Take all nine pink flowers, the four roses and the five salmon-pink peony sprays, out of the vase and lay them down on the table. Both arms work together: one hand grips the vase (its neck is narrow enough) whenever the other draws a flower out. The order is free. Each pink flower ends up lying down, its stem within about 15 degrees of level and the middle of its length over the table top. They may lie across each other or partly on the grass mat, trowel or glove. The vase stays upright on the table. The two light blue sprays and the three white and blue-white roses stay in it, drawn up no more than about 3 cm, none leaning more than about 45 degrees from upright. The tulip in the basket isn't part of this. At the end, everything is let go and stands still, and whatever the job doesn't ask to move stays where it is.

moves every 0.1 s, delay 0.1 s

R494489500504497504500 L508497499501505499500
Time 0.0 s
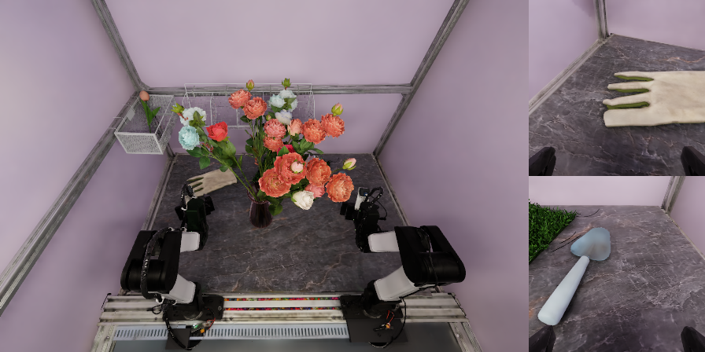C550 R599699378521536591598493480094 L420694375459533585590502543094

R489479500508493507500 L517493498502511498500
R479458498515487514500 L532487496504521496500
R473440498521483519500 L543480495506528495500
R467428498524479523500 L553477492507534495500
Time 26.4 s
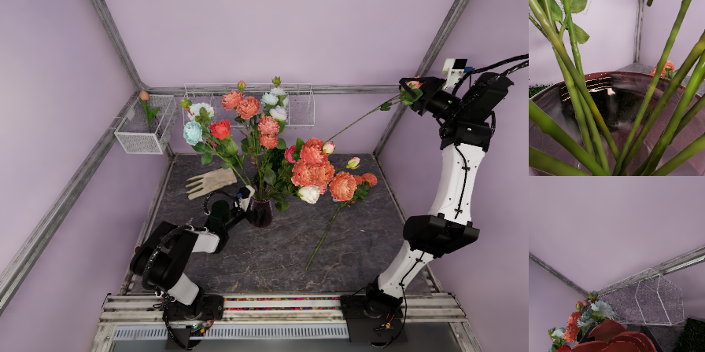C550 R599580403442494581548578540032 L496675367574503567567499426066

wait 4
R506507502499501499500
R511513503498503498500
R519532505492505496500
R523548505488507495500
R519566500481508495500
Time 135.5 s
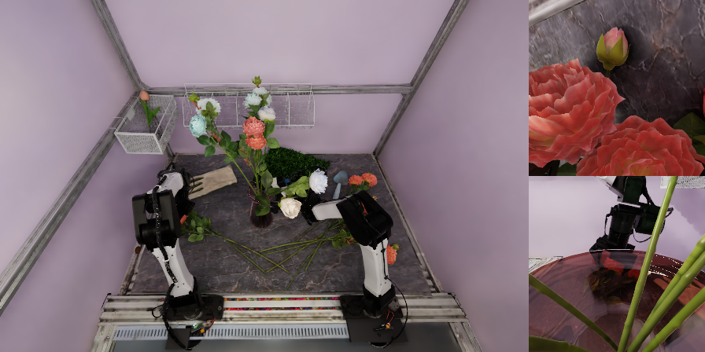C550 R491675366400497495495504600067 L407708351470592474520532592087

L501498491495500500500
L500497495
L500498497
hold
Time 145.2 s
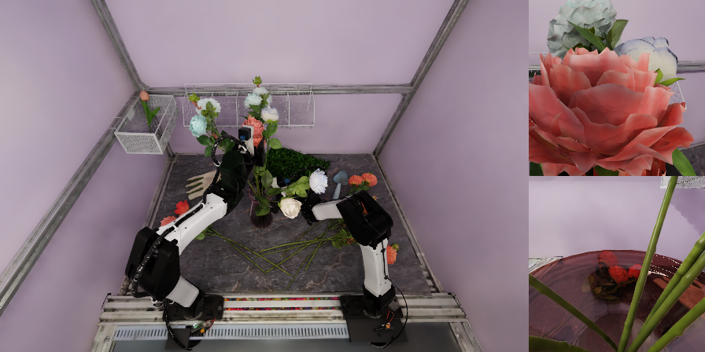C550 R491675366400497495495504600067 L491622394529487595595496470046

L462474495504488494500
L462465497506487494500
L467454499507488496500
L470442500508489497500
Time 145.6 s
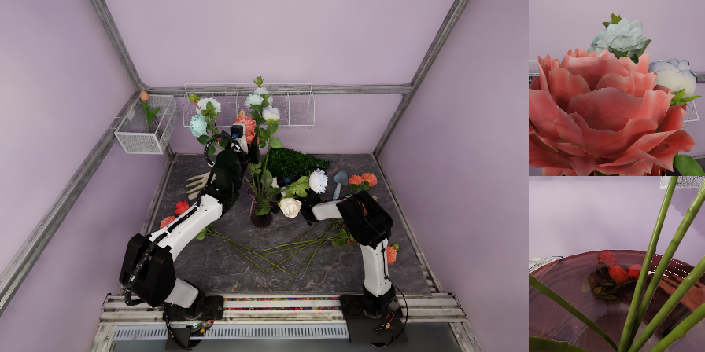C550 R491675366400497495495505600067 L485617393521484597597493478046

L471435498508490498500
L473435497508492498500
L479452496506494499500
L484467497503496499500
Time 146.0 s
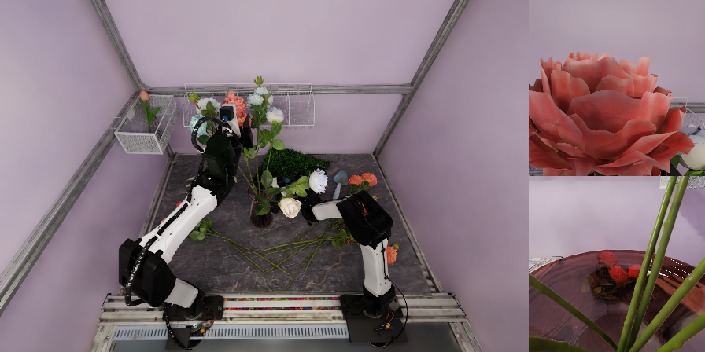C550 R491675366400497495495505600067 L478598394512476596599492486046

L490485499
L492493500
L494497500
L495497500
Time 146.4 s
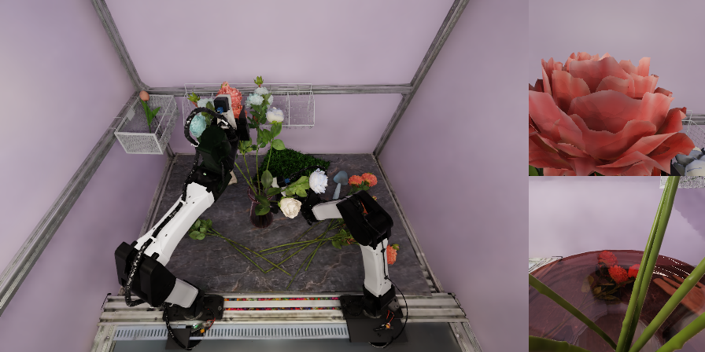C550 R491675366400497495495505600067 L476592393510475596599492488045

L495497500
L495496500
L495496500
L496496499
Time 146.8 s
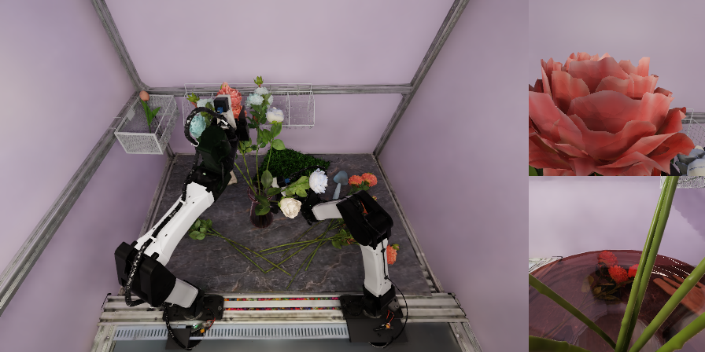C550 R491675366400497495495505600067 L475593393510476596599492488045

L498495499
L499495498
L499496498
L499497499
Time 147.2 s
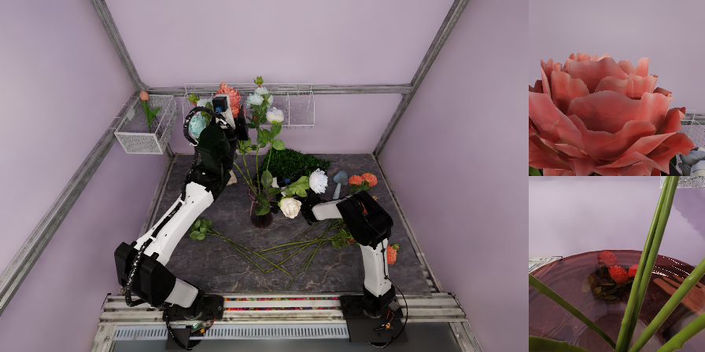C550 R491675366400497495495505600067 L475592394509475596599492489045

L499497499
L499498499
L500498499
L500498499
L500498499
L500498499
L500498499
L500498499
L500499499501500500505
hold
